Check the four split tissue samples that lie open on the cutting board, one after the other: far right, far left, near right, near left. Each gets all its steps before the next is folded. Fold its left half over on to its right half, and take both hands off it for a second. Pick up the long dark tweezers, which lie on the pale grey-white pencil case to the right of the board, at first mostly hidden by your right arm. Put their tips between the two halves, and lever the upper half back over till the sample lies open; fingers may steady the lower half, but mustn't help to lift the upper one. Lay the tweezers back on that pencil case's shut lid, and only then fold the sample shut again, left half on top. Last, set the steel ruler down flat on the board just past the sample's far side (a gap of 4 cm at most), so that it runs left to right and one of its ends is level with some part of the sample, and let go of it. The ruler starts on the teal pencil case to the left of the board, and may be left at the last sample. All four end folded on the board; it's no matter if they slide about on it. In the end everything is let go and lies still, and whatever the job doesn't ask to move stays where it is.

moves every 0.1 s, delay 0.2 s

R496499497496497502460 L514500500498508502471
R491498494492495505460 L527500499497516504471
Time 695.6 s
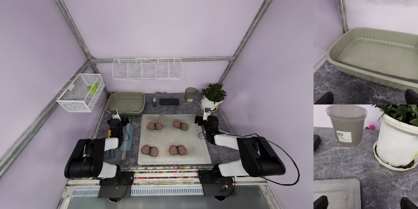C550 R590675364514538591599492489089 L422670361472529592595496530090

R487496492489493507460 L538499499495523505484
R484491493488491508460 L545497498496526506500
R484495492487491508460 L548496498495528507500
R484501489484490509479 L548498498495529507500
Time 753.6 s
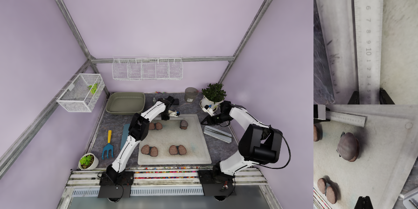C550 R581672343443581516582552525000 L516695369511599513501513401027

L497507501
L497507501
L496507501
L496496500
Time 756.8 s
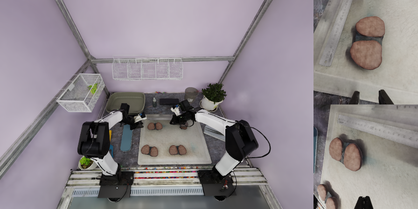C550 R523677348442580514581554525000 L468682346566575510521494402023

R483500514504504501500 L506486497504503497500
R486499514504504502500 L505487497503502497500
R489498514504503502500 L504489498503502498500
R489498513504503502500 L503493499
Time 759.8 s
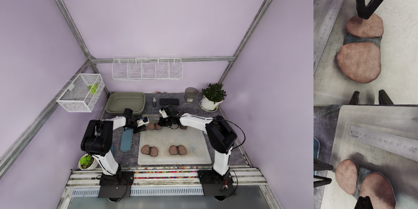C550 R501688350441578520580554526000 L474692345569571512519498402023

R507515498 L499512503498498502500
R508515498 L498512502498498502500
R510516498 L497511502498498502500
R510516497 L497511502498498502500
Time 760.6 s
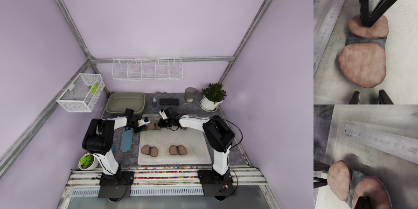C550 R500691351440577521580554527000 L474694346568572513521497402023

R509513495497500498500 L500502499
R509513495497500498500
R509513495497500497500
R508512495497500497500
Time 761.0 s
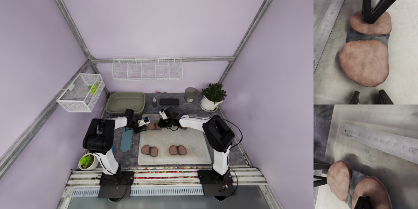C550 R500692351439576521579555527000 L474695346568572513522497402023

R508511495497500496500
R507511495497501496500
R507510495497501496500
R507510496497501496500
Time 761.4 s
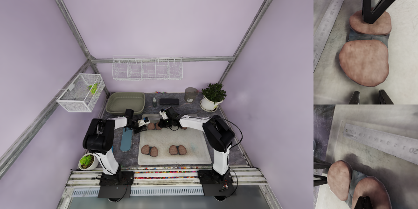C550 R500692351438576521578556528000 L474695346568572513522497402023

R506509496497501496500 L507500501
R506509496497501496500 L514500502
R506509496497501497500 L516499503
R506509496497501497500 L513497504
R506509496497501496500 L508490505
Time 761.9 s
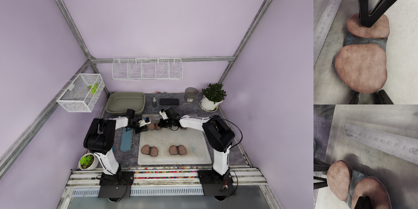C550 R501692351438576521578556528000 L477695345568573512521497402023

R506509496497501496500 L506484504
R506509495497501496500 L506477504
R506509495497501496500 L507470504
R506509496497501496500 L510462505503501499500
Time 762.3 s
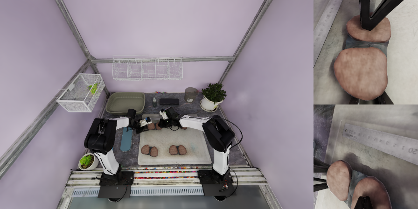C550 R501692351438576521578556528000 L478695345567574512523495403023

R506509496497501496500 L513455506504502497500
R506509495497501496500 L519453507504502497500
R505509495497501497500 L524454509505502496500
R505509495497501497500 L532457510505502495500
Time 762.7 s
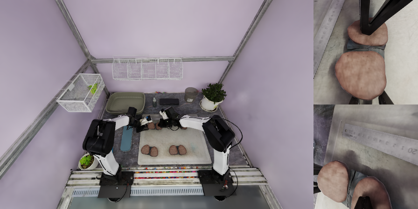C550 R501692351438576521578556528000 L478689345564576511524494403023

R504509494497501496500 L539459511506503494500
R504509494497501496500 L547465512506503493500
R503509493497500496500 L554472511505504493500
R508495494497500497500 L553481507504505493500
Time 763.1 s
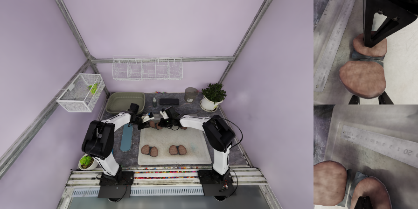C550 R502692352439576521578556527000 L483682349562577513526496404023

R513482493497500497500 L546493504502504494500
R520470494497500497500 L513497500498501497500
R526458495497500497500 L488487503
R528448499 L474479502
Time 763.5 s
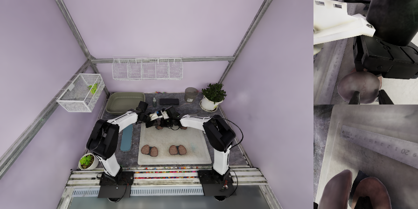C550 R504691351440577520579555526000 L498679349567574511519497402023

R529445500503496499540 L467478499
R526440502509492501540 L465476495504501497500
R526439500511488501526 L464479492505502497500
R529446498512486501500 L464486489503503497500
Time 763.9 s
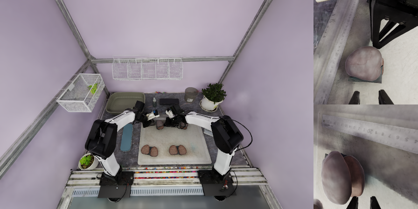C550 R518687349448584514585548522039 L488678349565575512524495403023

R530452497512485501500 L464490488503503498500
R532457496512484501500 L465492488503504497500
R533462494511484501500 L465491487503504497500
R534467492511484501500 L466490488504504497500
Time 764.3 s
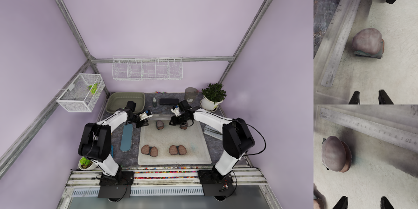C550 R533679348452587512584542533040 L474678347566574513525494403023

R534471490510483501500 L466490487504504497500
R534473490511483500500 L479489489504504497500
R533473492511483500500 L491488491504504497500
R533473492512483500500 L500488493503504497500
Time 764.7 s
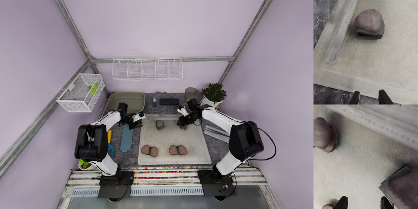C550 R546678345455589509582537543040 L464678345566574514525495403023

R534474492512483500500 L502487495503503497500
R535475492512483499500 L502487496503503497500
R535476493512484499500 L502487497503502497500
R536477493512484498500 L502489499503501498500
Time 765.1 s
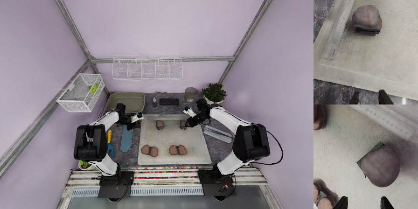C550 R561677342458590506577532555040 L464678344567573512522496403023

R537478493512484497500 L501492500
R538479493512483496500 L500496501
R538479493512483496500
R539479494512483495500
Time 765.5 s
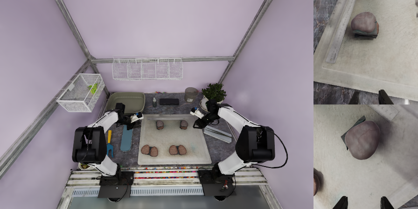C550 R576677339460592504571527565040 L465675343568572513521498402023

R539478496512484495500
R539478497513484494500
R540478499513484494500
R540480500513484494500
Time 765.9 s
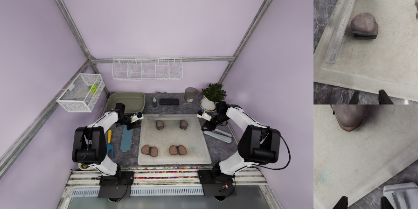C550 R590677336464593503564522574040 L465675343568572513521498402023

R541482500512484493500
R541486500511484493500
R539489500510485494500
R527489502509487495500
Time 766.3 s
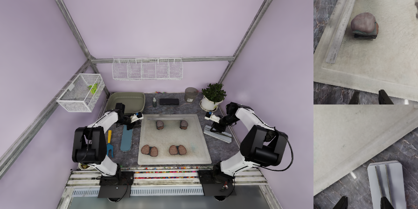C550 R602676334469595505556514581040 L465675343568572513521498402023

R522488503508489495500
R519487505508490496500
R519488506508492496500
R519488505508493496500
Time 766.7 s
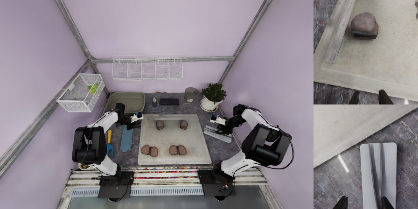C550 R612678332472596505548510587040 L465675343568572513521498402023

R514487506507494497500
R512487508507495497500
R511487509507496497500
R510487508507497497500
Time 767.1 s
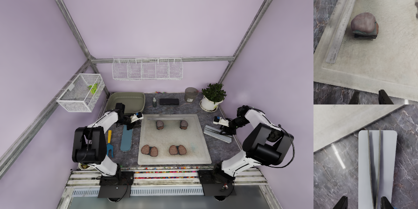C550 R616679330473596504544508590040 L465675343568572513521498402023

R511486509507497497500
R511486510507497497500
R509486511507498497500
R506485510507499497500
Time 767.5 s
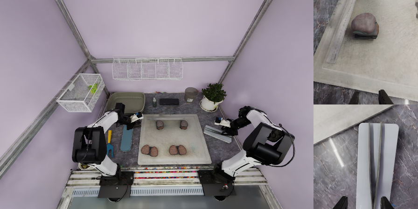C550 R619679330473596504541507591040 L465675343568572513521498402023

R504485511507499498500
R503485511507500498500
R503485511507500498500
R503485511507500498500
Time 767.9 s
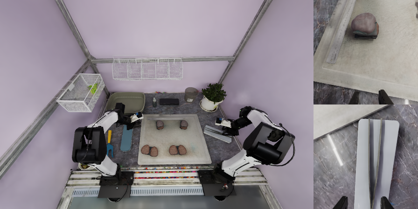C550 R619679330474596504539507592040 L465675343568572513521498402023

R502485510506500498500
R501488508505501499500
R499490505504501499500
R497493503
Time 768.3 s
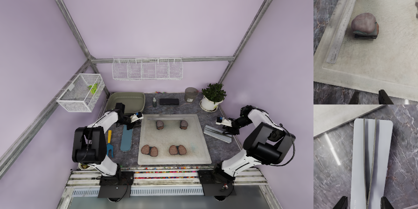C550 R621677332476597507540503592040 L465675343568572513521498402023

R498496502
R498499501
hold
hold
